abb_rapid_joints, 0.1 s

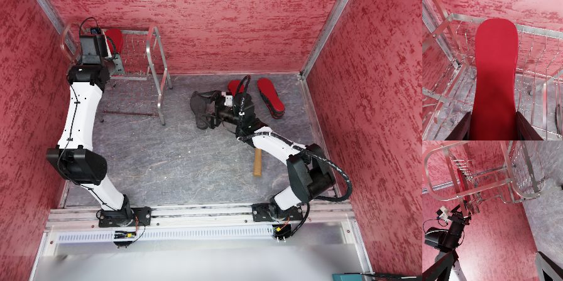R joints 28 88 53 26 -33 99, 362 -9 255, 48 87 -15, -28 -1 -96, 95. L joints -3 101 112 -45 -11 -7, 502 316 348, 81 16 -56, 19 -98 0, 49. Camera -148 -24 955, 46 -2 -89, -4 -100 1
T_ROB_R: MoveAbsJ [28.2,88.3,52.7,25.6,-33.0,99.1], vmax, fine, tool0;
T_ROB_R: g_MoveTo 94.6;
T_ROB_L: MoveAbsJ [-3.2,101.2,111.9,-45.1,-10.8,-7.0], vmax, fine, tool0;
T_ROB_L: g_MoveTo 48.8;

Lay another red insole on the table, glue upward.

T_ROB_R: g_MoveTo 94.7;
T_ROB_L: MoveAbsJ [-3.2,101.6,113.1,-46.0,-10.8,-7.0], vmax, fine, tool0;
T_ROB_L: g_MoveTo 33.2;
